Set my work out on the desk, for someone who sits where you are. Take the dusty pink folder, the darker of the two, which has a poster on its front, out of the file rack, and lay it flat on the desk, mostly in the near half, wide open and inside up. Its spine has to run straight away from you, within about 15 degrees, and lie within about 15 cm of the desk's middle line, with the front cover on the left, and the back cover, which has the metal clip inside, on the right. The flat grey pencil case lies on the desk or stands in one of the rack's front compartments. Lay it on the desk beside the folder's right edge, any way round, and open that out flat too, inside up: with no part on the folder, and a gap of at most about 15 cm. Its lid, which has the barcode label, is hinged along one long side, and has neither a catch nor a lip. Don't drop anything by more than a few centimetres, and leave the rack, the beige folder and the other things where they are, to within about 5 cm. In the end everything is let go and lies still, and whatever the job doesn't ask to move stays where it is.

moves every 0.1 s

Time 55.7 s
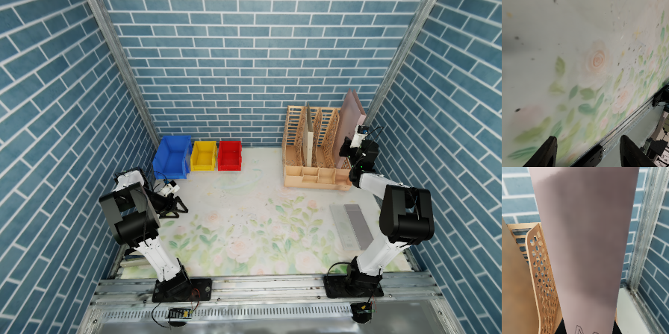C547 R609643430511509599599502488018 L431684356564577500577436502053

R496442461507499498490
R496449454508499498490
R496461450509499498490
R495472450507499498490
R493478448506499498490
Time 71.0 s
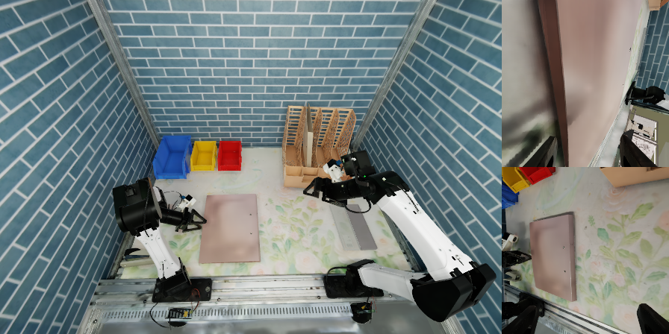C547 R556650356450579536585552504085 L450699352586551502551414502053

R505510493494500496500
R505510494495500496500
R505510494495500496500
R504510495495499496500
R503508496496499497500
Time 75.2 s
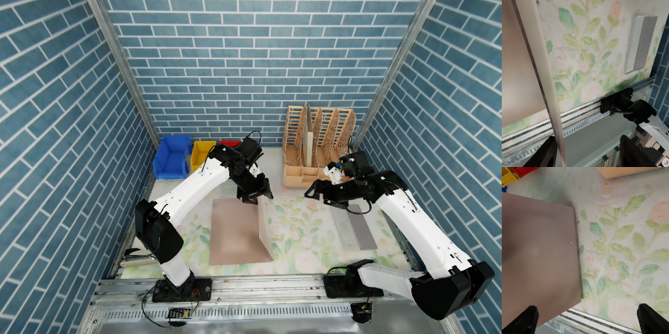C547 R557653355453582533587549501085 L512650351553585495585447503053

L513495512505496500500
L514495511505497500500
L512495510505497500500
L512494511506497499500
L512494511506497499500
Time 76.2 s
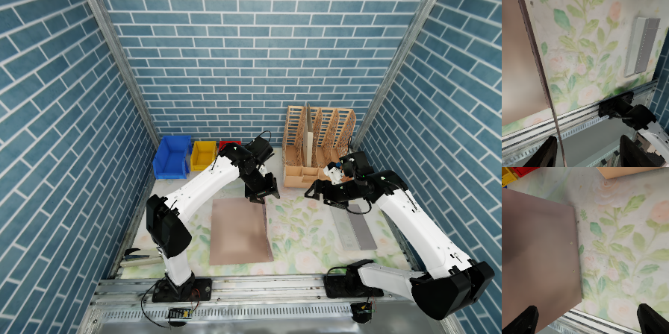C547 R557653355453582533587549501085 L518651352550587495587450504053

L504494510505498498500
L503494510506498498500
L504494509505498497500
L503495507504499498500
L503496505503499498500
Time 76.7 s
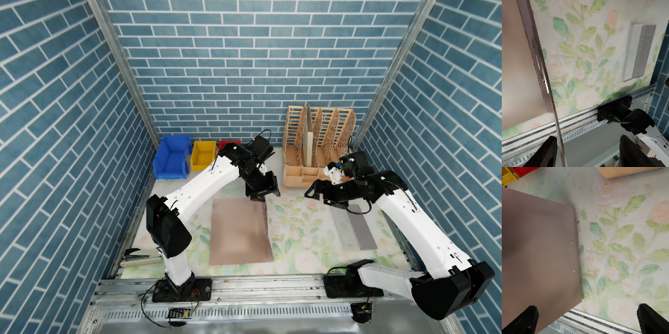C547 R557653355453582533587549501085 L518650354550586499586450504053

L501497502
L501497501
L500498500
L499498499
L499498498
L499498498
L499498498
L499498498
L499499498
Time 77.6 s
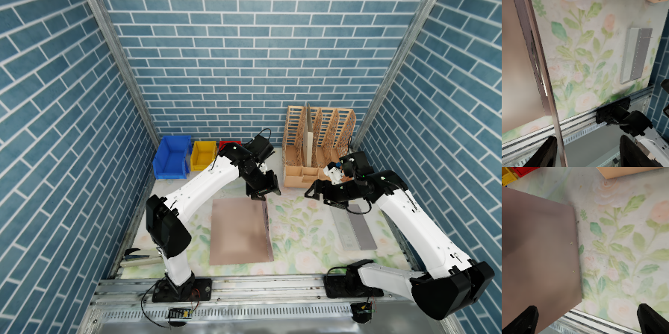C547 R557653355453582533587549501085 L519649354551586501586449503053

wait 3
L500502499
L500502499
L500502499
hold
L490491499499500499522
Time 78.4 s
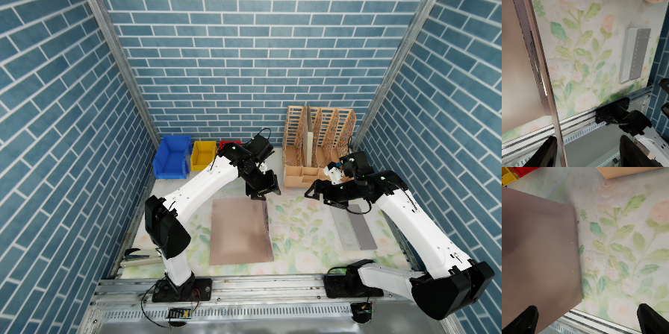C547 R557653355453582533587549501085 L518649354552586501586448503057

L480479499499500498522
L472468498500501497512
L476469500501501496500
L470478497501502496500
L464490495499503497500
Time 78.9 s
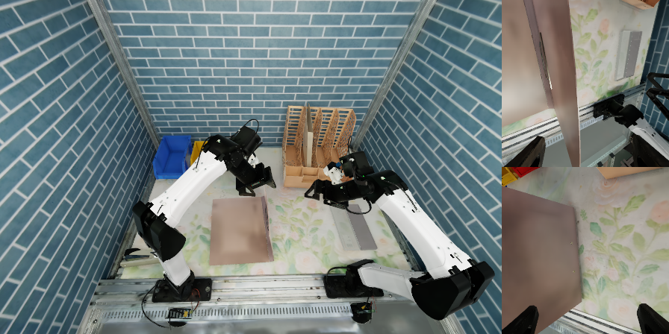C547 R557653355453582533587549501085 L510640354555584503583445504074

L455497496499503497500
L467499496499503498500
R486495500500500499500 L469500494499504497500
R472490500500500497500 L468501495499505496500
R461485502500500496500 L458503496499504496500
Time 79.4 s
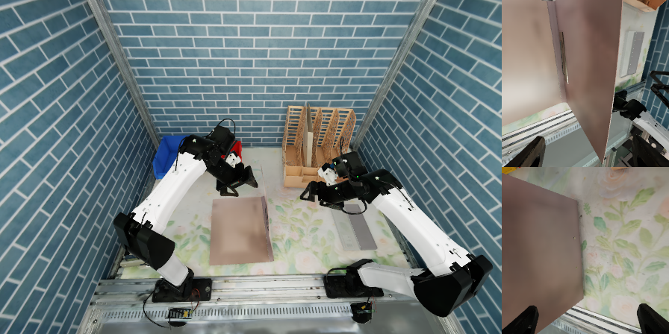C547 R551653353454584529588547504085 L494640354557582503582443506074

R471482507502503497500 L466501497500504497500
R474481509503506497500 L468500494500505496500
R472481508503507496500 L467500493500506495500
R464480506502506495500 L459502493499505495500
R473484505502506496500 L468501493499505496500
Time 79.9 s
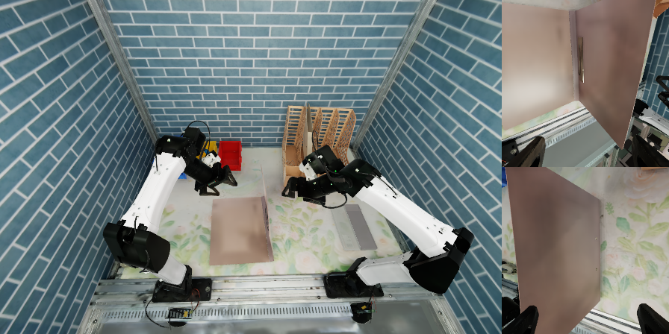C547 R535647354457585529590544507085 L478640355560580505580440506074

R477485506501507495500 L478500491499506496500
R476485505501507494500 L484499491499506496500
R466481505502505494500 L482499492499505496500
R474486503502505495500 L486500494498504496500
R477490503501505494500 L493500492497504497500
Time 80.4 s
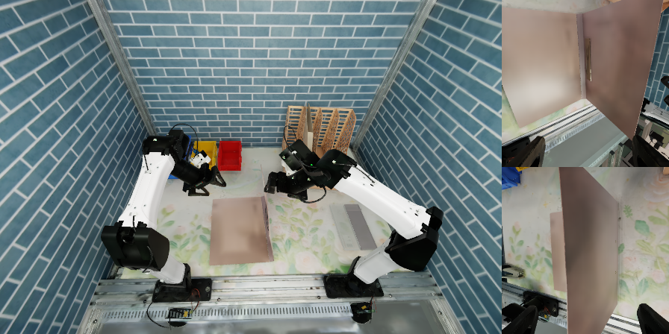C547 R521643354461587530592539506085 L470641355562579505579438503074

R476491503501506493500 L499499491496504497500
R475491503501505494500 L500498491496503498500
R484508502501504494500 L500498491495502498500
R498524502501505494500 L499499491495502498500
R505535502501504494493 L499499491494501499500
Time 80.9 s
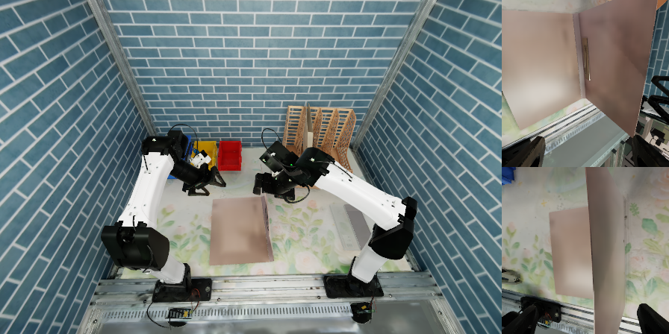C547 R513647354469590529595532503083 L470640355563577505577437500074

R504539503502503496493 L499499491494501499500
R502519504504503500495 L499499491494501500500
R507504505506502504491 L499499491494501500500
R513496506507502505492 L499500491494501501500
R525496505507502504486 L498500491494501501500
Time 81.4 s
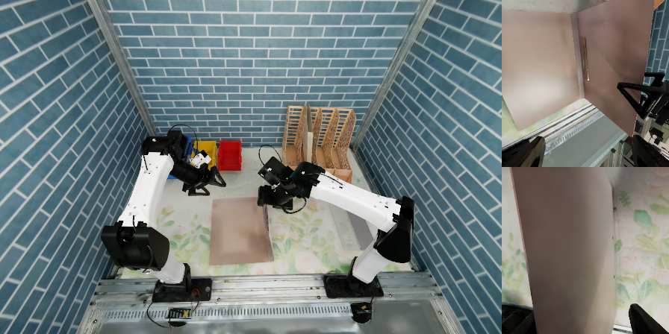C547 R517660353473592528596527502068 L471640355564577505577436499074

R532496505506501503490 L498500491494501501500
R535497506505501503484 L498500491494501501500
R535498504504500503489 L499500491494501501500
R533498503503499504484 L499500491494501501500
R532498501503498506489 L499500491494501501500
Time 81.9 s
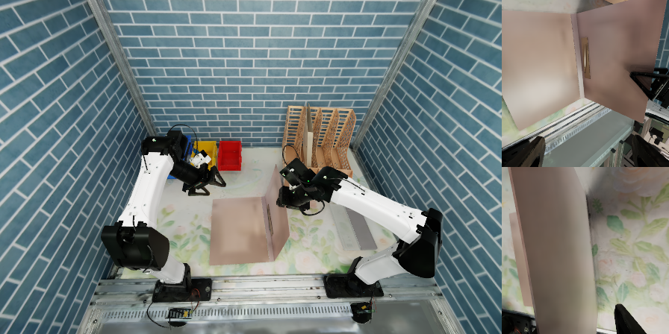C547 R532662355472591531596529499042 L470640355564577505577436499074

R532499501503497508489 L499500491494501501500
R531499500503497509495 L499500491494501501500
R531501500503496510500 L499500491494501501500
R529503501503496511500 L499500491494501501500
R529509500503495511500 L499500491494501501500
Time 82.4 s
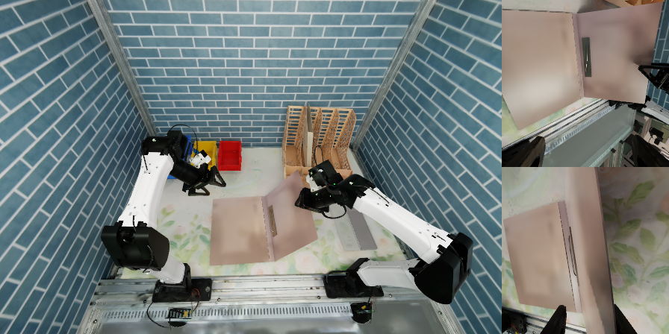C547 R548666355465588531592538496035 L470640355564577505577436499074

R528513500504495512500 L499500491494501501500
R521511500504494511500 L499500491494501501500
R517514500505493512500 L499500491494501501500
R514517502506493513500 L499500491494501501500
R511517501506493512500 L499500491494501501500
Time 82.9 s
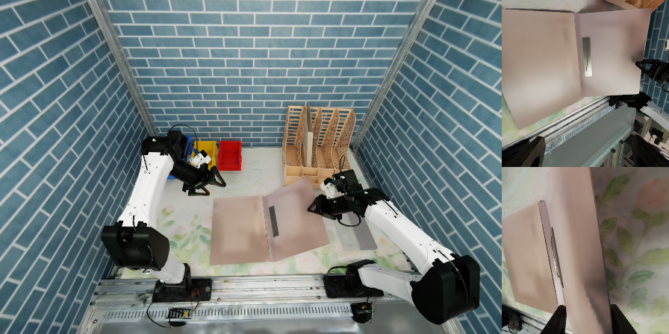C547 R561677355456584531587548493035 L470640355564577505577436499074

R510519502506493512500 L499500491494501501500
R509520504507493513500 L499500491494501501500
R507519504507493512500 L499500491494501501500
R506523504506494512500 L499500491494501501500
R504526505507494512500 L499500491494501501500
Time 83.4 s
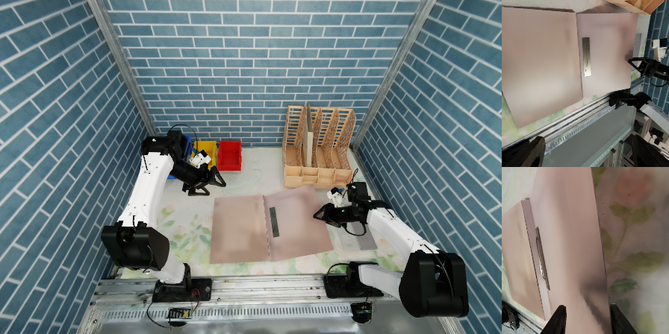C547 R568689354446578531581558494035 L470640355564577505577436499074

R502524505507494512500 L499500491494501501500
R501525506507495512500 L499500491494501501500
R500524508508495512500 L499500491494501501500
R506516508508495508500 L499500491494501501500
R514506507508496505500 L499500491494501501500
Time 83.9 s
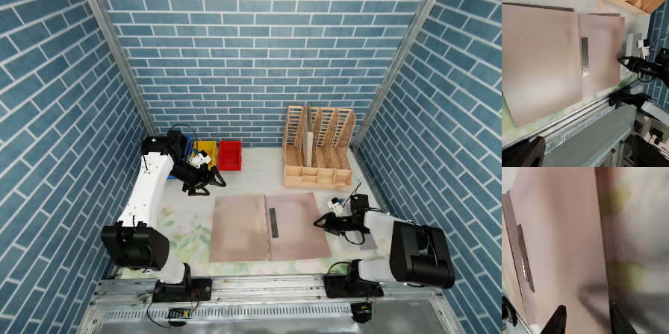C547 R572703354437572530574567494035 L470640355564577505577436499074

R520495509508496501500 L499500491494501501500
R524493507507495499500 L499500491494501501500
R522481505505495494510 L499500491494501501500
R519472501503495491510 L499500491494501501500
R512465497501495489520 L499500491494501501500
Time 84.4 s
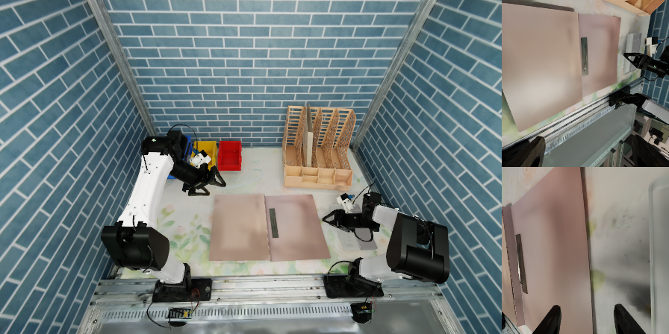C547 R582699358442573535578562500048 L470640355564577505577436499074

R508465495500496488515 L499500491494501501500
R504471493498498490507 L499500491494501501500
R502478491496499492500 L499500491494501501500
R501483492495499493500 L499500491494501501500
R501484494496500494500 L499500491494501501500
